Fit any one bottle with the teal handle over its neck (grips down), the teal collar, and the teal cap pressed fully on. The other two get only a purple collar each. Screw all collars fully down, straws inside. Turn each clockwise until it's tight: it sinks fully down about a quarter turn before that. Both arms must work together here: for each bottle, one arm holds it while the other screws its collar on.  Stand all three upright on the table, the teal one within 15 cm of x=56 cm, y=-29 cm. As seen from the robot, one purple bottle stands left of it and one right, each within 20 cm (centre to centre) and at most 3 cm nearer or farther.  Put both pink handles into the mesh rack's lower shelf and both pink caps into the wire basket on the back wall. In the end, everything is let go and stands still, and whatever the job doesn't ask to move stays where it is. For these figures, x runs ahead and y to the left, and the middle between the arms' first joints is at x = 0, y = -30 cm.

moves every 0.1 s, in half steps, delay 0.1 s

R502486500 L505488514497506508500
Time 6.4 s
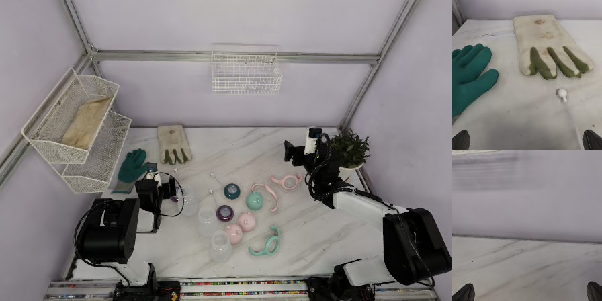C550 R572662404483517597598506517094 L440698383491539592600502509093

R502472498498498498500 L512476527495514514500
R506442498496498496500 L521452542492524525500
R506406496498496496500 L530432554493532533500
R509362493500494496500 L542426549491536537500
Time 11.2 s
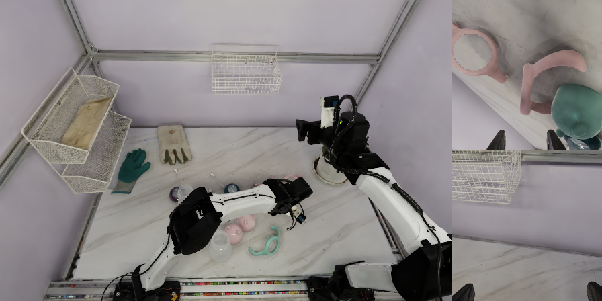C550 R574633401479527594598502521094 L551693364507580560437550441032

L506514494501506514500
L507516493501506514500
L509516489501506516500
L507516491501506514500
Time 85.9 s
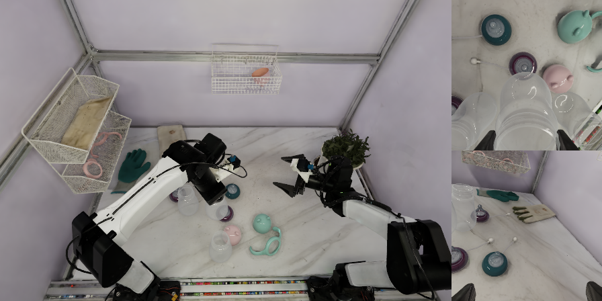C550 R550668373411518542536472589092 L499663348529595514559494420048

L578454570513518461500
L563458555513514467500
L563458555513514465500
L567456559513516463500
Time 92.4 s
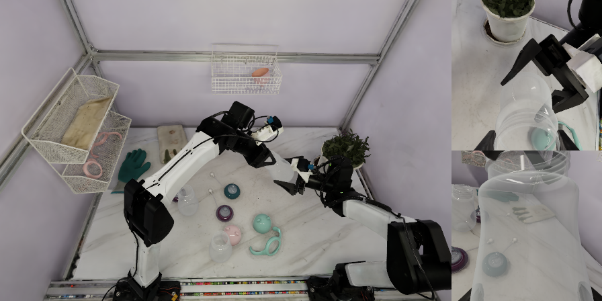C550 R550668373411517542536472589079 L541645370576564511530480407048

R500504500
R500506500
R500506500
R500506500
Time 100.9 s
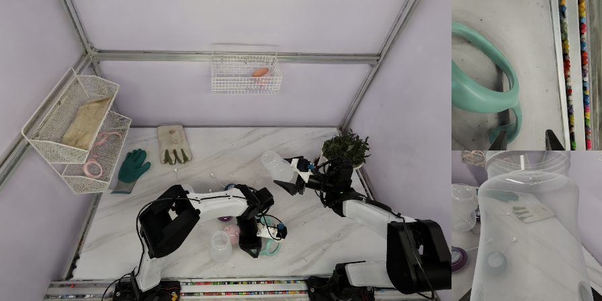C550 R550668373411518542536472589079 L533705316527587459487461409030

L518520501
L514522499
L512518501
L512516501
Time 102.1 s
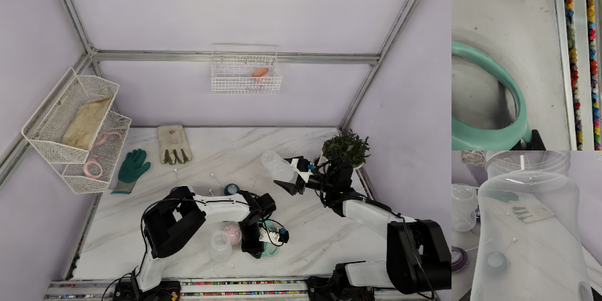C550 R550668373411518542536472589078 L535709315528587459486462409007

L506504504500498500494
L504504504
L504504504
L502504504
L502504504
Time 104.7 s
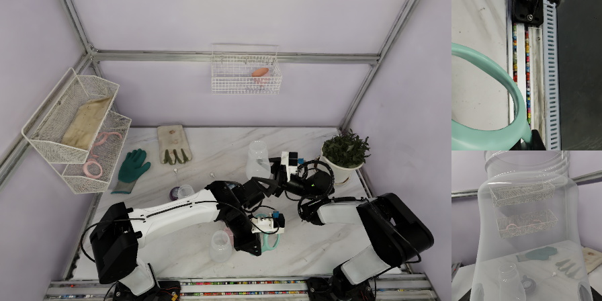C550 R527653363406480527525514596078 L531676307551576460499454411007

R504514498494504502490 L497396490485476457494
R504514498494504500490 L488390497482472453494
R502514498 L484382505484470449494
R500506500 L483382519486468447494
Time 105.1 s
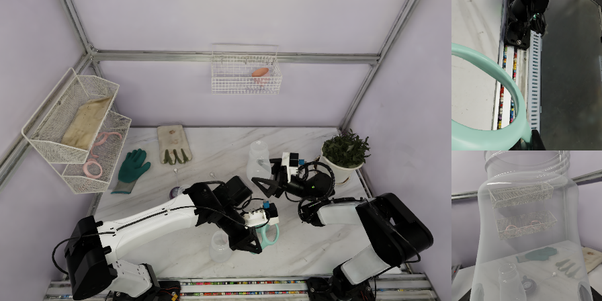C550 R528654363406480529526515595078 L529665306568564464505447415007

L480388528488468449494
L479392538488468449494
L477392544488470449494
L478392550488472451494
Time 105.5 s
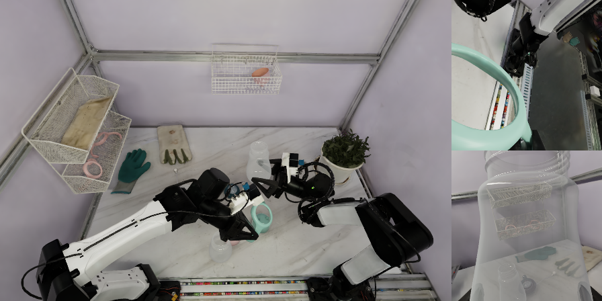C550 R528654363407480530527516595078 L525653312585546475511439422007

L478392552490474453494
L483408535495482460494
L481412536495484462494
L479410540495484462494
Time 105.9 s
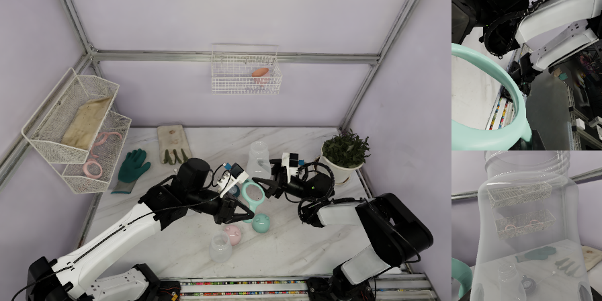C550 R528654363407480530527516595078 L523643322594530487513430430007

L477414540497484464494
L477414544497484464494
L478414550495484464494
L480420550497486468494
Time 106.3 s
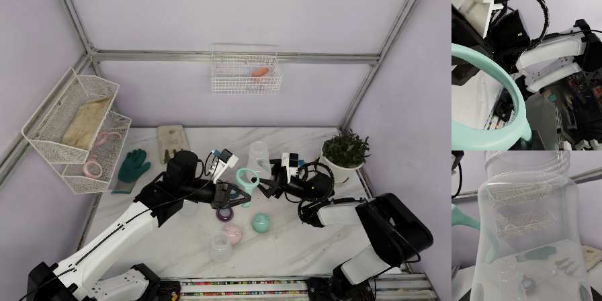C550 R528654363407480530527517595078 L520636331598517497512422438007

L484430555498486470494
L488440551500486472494
L486444547502486474494
L487448537504488476494
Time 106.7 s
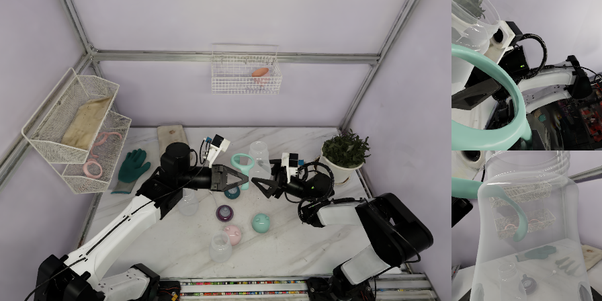C550 R528654363407480530527517595078 L519631342600507505509416447007

L488452523508490479494
L487456519511490481494
L487460517511490485494
L485462519513490485494
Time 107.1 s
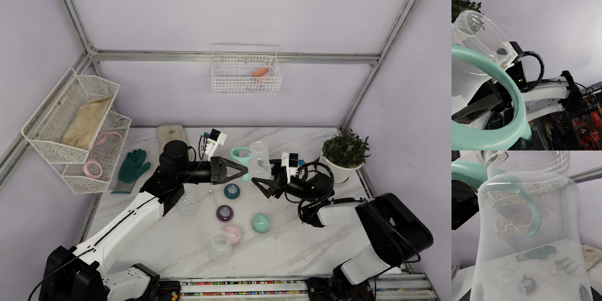C550 R528654363407480530527517595078 L518629346600501509505413451007

L487464517513490487494
L487466517513490487494
L487466517513490487494
R500500496 L487468517513488487494
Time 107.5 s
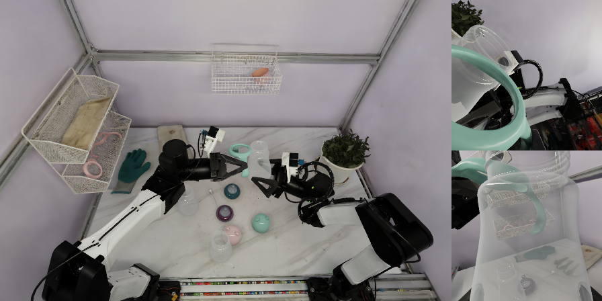C550 R528654364407480531528518594078 L518628350599498511503412453007

R500500496 L487468513513490489494
R500500494 L486470505513490491494
L488470501515492493494
L488470497515494493494
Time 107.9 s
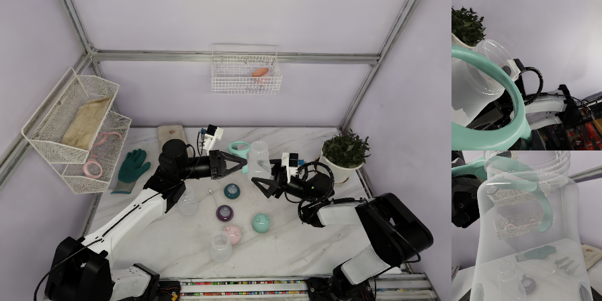C550 R528655363407480530527517595078 L518628352599496514503411454007

L490470495516496495494
L490470495516496495494
L489472493516496495494
R502496502 L491474493514496495494
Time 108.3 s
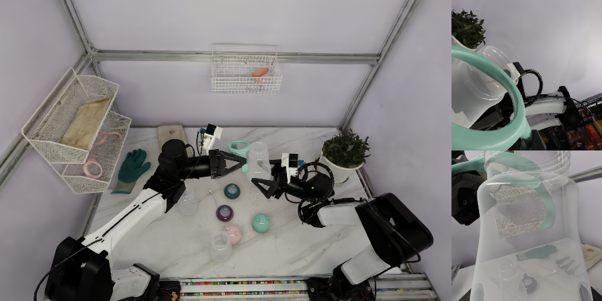C550 R527655363406481529526517595078 L518627353599495515503412453007

R502496504 L493482493510498497494
R502496504 L496492496
R502496504
R502498504 L500506502
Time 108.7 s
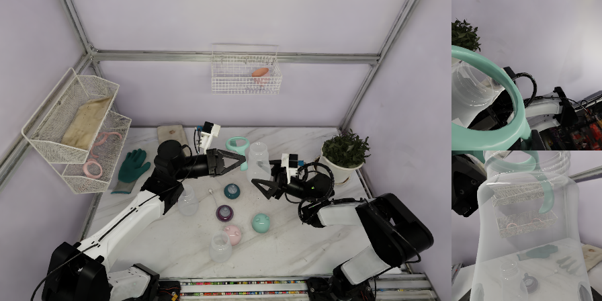C550 R527655362406481529526516595078 L517624351598492516501415448007

R500498504 L500506502
R500498504 L502506502
R500498504 L502506502
R500498504 L502506502
L502506500
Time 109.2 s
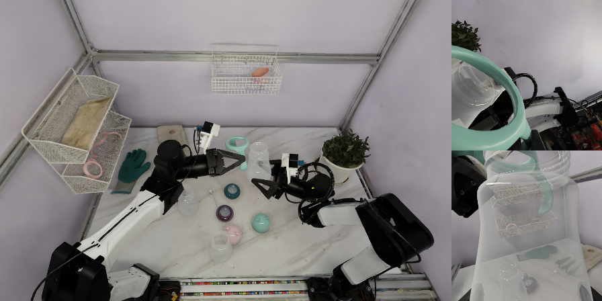C550 R528655363406480529526516595078 L516624352598492516501415448007

L502506502
L502504500
hold
hold
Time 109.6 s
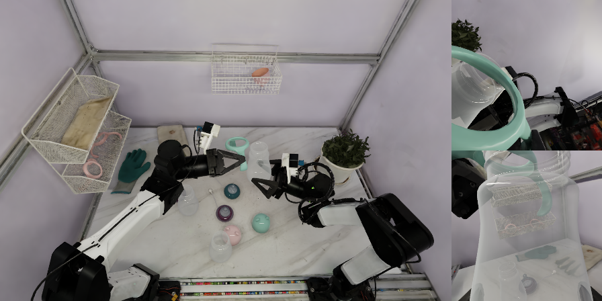C550 R528655363407480530527517595078 L516624352598492516502414448007

hold
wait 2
L508498503510500501494
L514498505518500505494
L529496508525500506494
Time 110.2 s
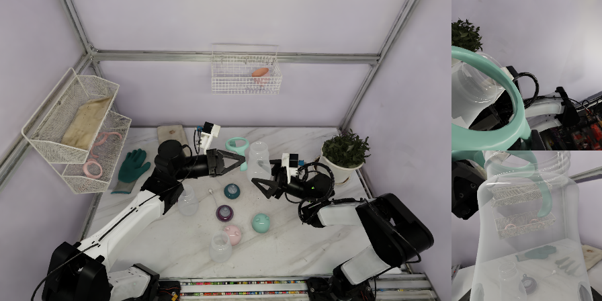C550 R528655363407480530527517595078 L517625352598493517503415448007

L539490507531498506494
L551482506526500504494
L553480508520498500494
L551480510512498499494
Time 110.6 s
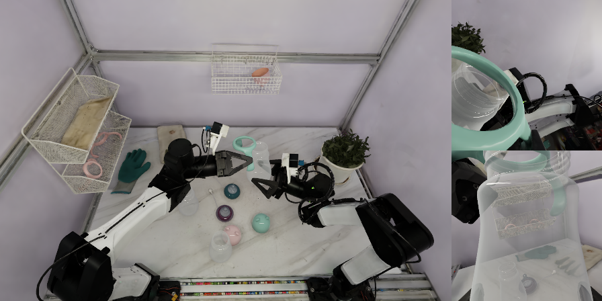C550 R528655363407480530527517595078 L523626353599495515505420440007

L547482508508496499494
L539482507508496497494
L535482505508496497494
L522492504506496498494
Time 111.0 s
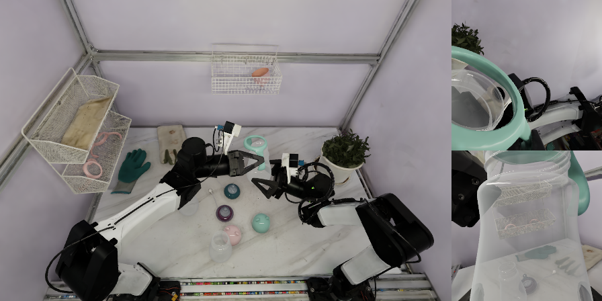C550 R528655363407480530527517595078 L530627353599496515506422438007

L516496503506498496494
L508500501506498496494
L506508498508500495494
L506516494506500496494
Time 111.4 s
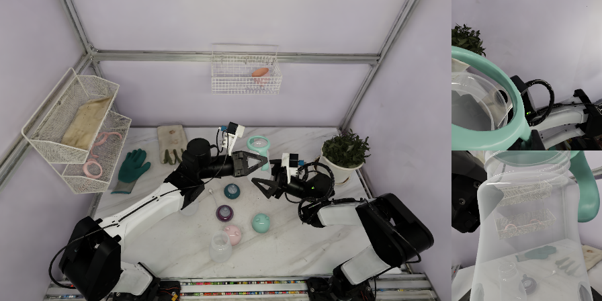C550 R528654363407480530527516595078 L532628354599496516507422438007

L507520493506500498494
L507512493
L506514496
L504518498
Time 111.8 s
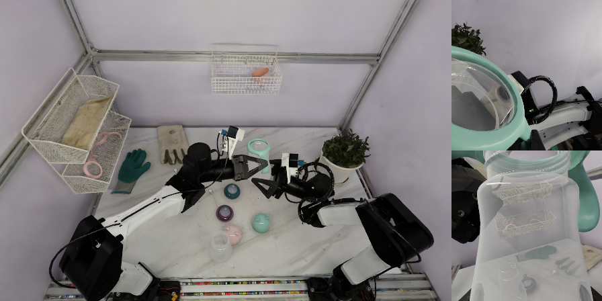C550 R528654363407480530527516595078 L533630353599495516507423437007

L504520498
L504520498
L504516498
L504510500
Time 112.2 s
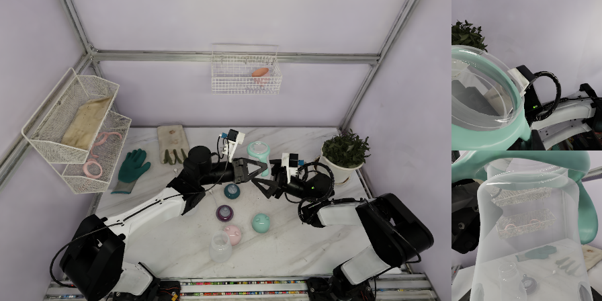C550 R528654363407480530527517595078 L533633353599495516507423437007

L504506500
L504502502
L502502500
hold
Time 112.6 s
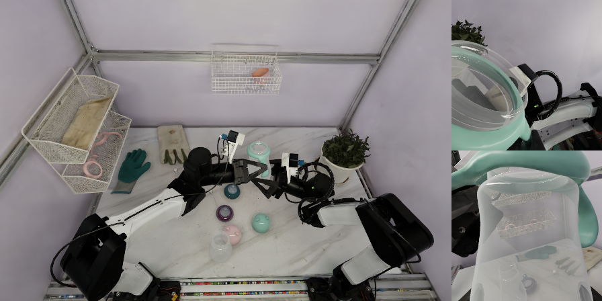C550 R528654363407480530527517595078 L533634352599495516507423437007

hold
hold
hold
hold
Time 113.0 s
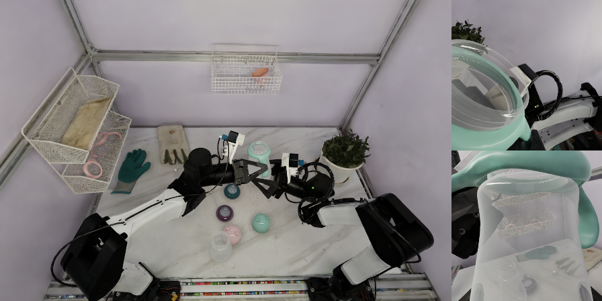C550 R528654363407480530527517595078 L533634352598494516506423436007

hold
hold
L500500500500500498514
L500500500500500500514
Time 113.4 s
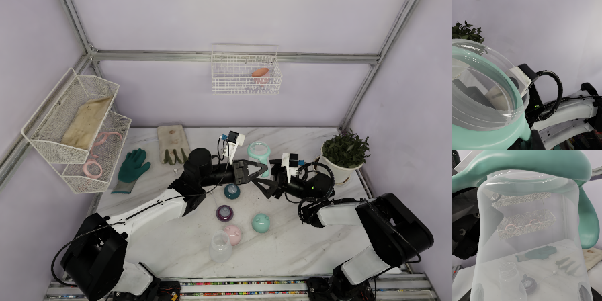C550 R528654363407480530527517595078 L533634352598494516506424436007

L500500500498500500511
hold
hold
hold
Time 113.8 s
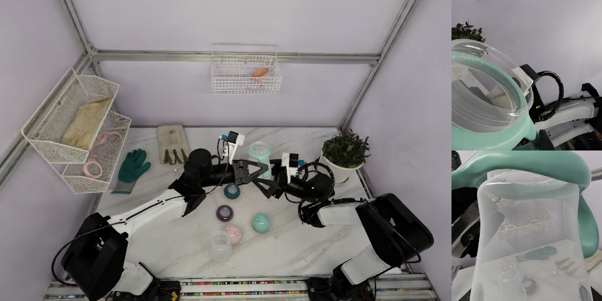C550 R528654363407480530527516595078 L533634353598494517506424436019

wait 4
L478500496
L455500494
L435512495496498506500
L422520500493494511500
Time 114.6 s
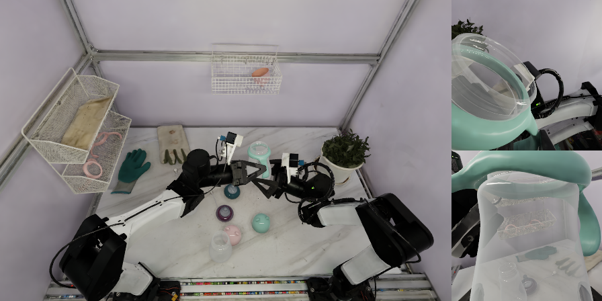C550 R528654363407480530527516595078 L530635353598495517507423437019

R510512503504498496490 L429540510486490521540
R520522504507498491490 L439560517478488530540
R537540505515498485490 L448578522471486536540
R549548506522496480490 L452582526469484539527
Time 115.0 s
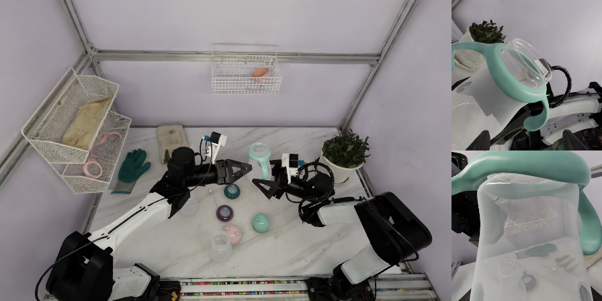C550 R529656364406482529526515595078 L520640355597505524518419444063

R553564506526494476490 L460564527473484536518
R550576502528490474490 L464554529477482534500
R544574498528488476490 L470548528480484530500
R540574497530486478490 L472554530478484530500
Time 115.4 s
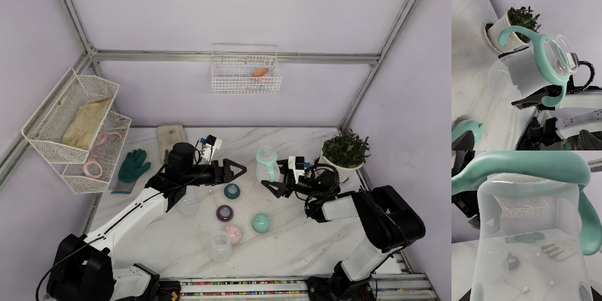C550 R538665368404489527527502596078 L515649359593525529535416458086

R540572501534484477490 L474556532478484530500
R541570505536484479490 L475550534480484528500
R541566509539486481490 L475554538478484532500
R541568509539486481490 L473560542475482536500
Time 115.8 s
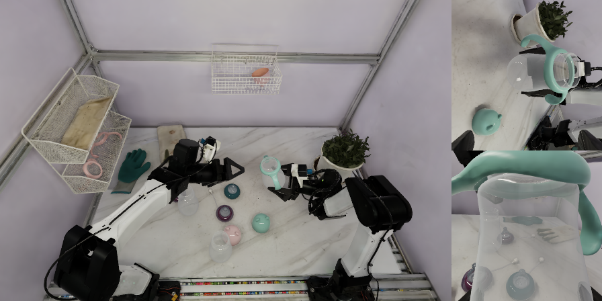C550 R545678371402497522522487597078 L513656363586541531549418471086

R526548500529488488490 L476568546473480540500
R513526493517490493490 L475574542471480544500
R501512486508492495490 L475578536472482546500
R499506488504494498490 L476578532470484547500
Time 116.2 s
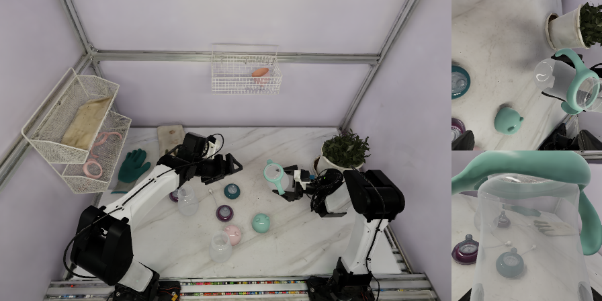C550 R550684373402499518517472594078 L511665370574560531565425488086

R499506492 L480576524470484547500
R500504494 L482576520470484547500
R500504496 L483576515470484547500
R500504496 L483574513468482547500
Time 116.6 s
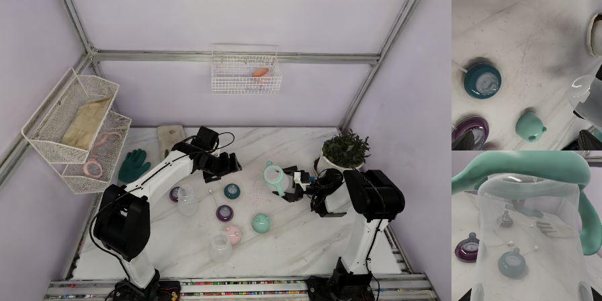C550 R550685372401500516515470594078 L510676376557578527580440502086

R500504498 L485572509466480547500
L486570503466478547500
L488566497464476549500
L487564491466476547500
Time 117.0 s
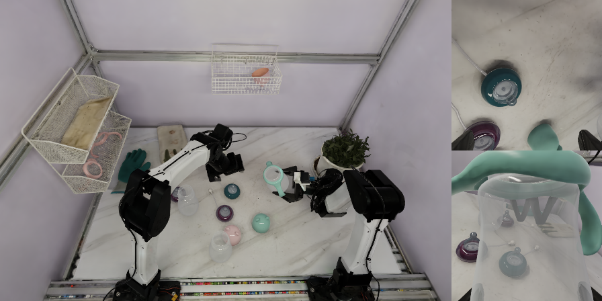C550 R550685372401500516515471594078 L512685381539590519590459516086

L483548485473482538500
L478544480475484534500
L478536480476484532500
L485534485480486530500
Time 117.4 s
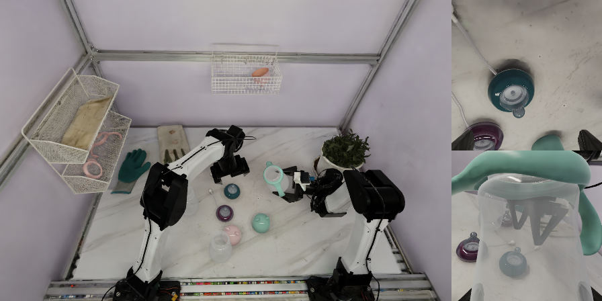C550 R550685372401500516515471594078 L513691381523597511593475526086

L486536481480488528500
L482530477484490523500
L482526481486492521500
L482524481486492521500
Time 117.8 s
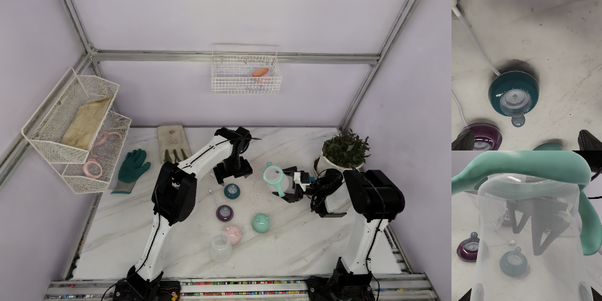C550 R550685372401500516515471595078 L515695381514599506594484532086

L487524485486492523500
L487530483486492523500
L482526479488494521500
L478520480489496517500
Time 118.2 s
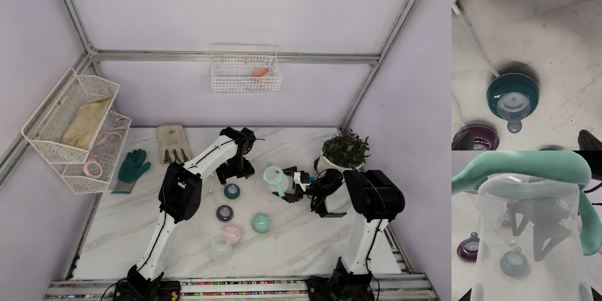C550 R550685372401500516515471595078 L516697381509599504593490535086

L477512484491496513500
L479510488491496513500
L481510487493498511500
L481510487493498511500
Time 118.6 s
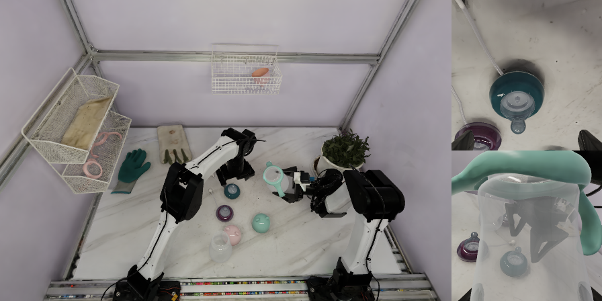C550 R550685372401500516515471595078 L515698381507600503593493536086

L483512487493498509500
L487512491493498507500
L491510493494500504500
L496504496
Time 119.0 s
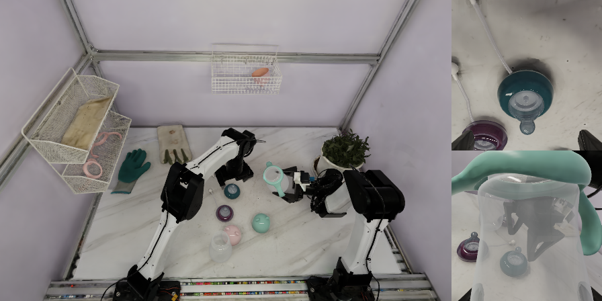C550 R550685372401500516515471595078 L514699379503600500593497536086

hold
L502494504
L504494502
L502494504
L502496504
L502496502
L502496502
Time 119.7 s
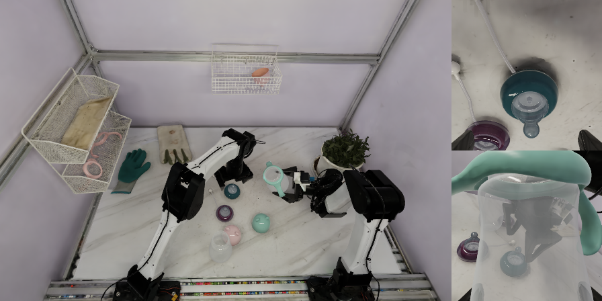C550 R550685372401500516515471595078 L513699379502600499593499536086

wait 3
L504514500
L504530500
L504546500
L502554498
L504548502
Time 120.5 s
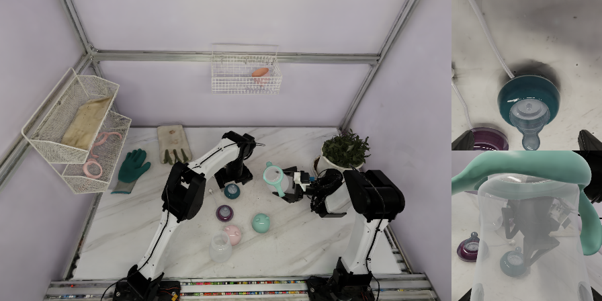C550 R550685372401500516515471595078 L513703379502600499593499536086

L504540504
L504536504
L502534500
L502534498
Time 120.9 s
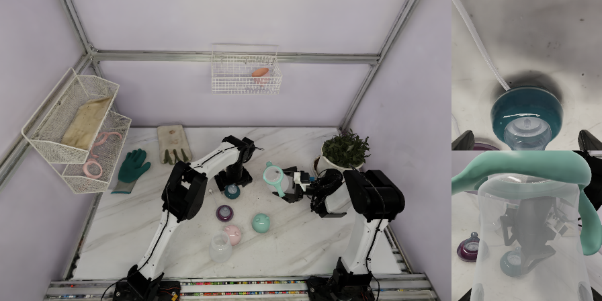C550 R550685372401500516515471595078 L514708379503600500593498536086

L500534496
L500530496
L500530496
L498532494
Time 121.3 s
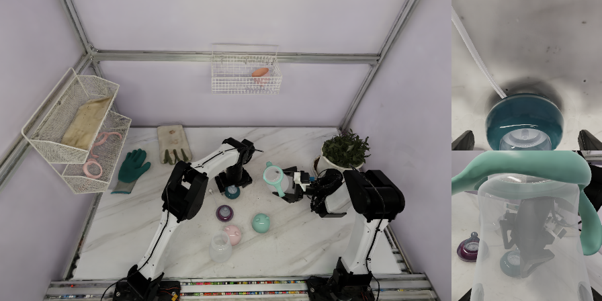C550 R550685372401500516515471595078 L514710380503600501593497536086

L498530494
L497528492
L498524494498498502460
L497524492496498502460
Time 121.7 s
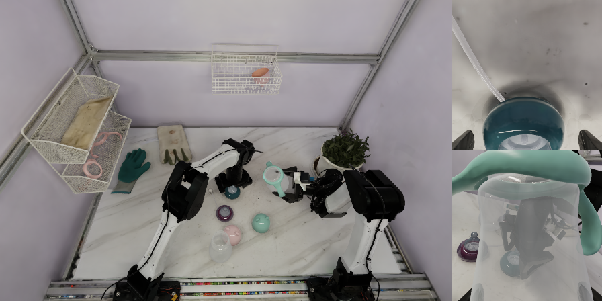C550 R550685372401500516515471595078 L514711380503600501593496536076

L495524492496500504460
L495524490496500504460
L495524490496500504460
L495524492496498504460
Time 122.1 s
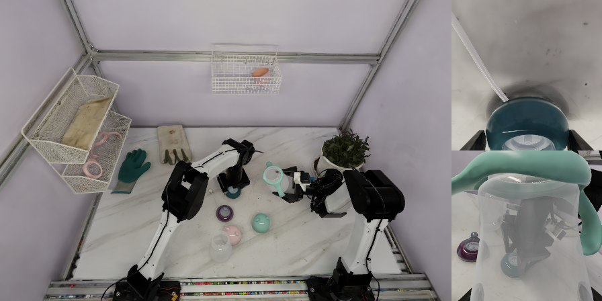C550 R550685372401500516515471595078 L514711380504600501593496536066

L495524490
L495524490
L495522490
L495522492
L495522490
L495522490
L495522490
L495522490
L495506490
L495486492
L497458492
L500428494498496500490
L500434496
L497432492500492494490
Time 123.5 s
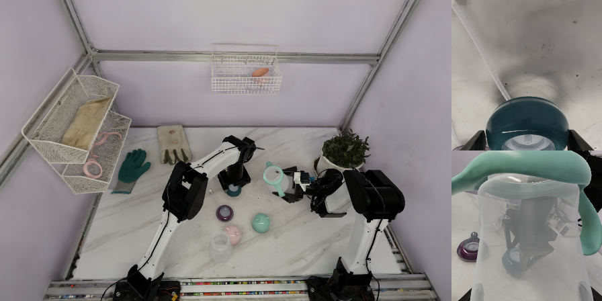C550 R550685372401500516515471595078 L515706380503600501593497536066

L495428488501486492490
L499410492505482486490
L506392496508478477490
L510380497512476473490
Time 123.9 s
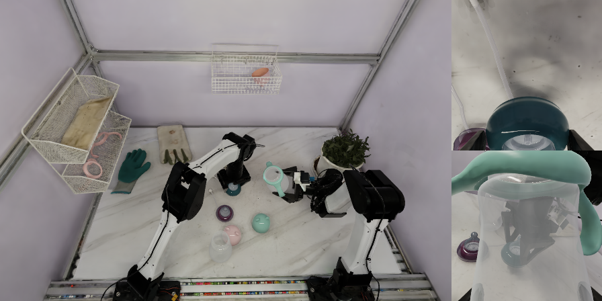C550 R550685372401500516515471595078 L514702378503600499591497540066

L510380499512474473490
L506386500512474473490
L502392498510474473490
L498392498510472471490
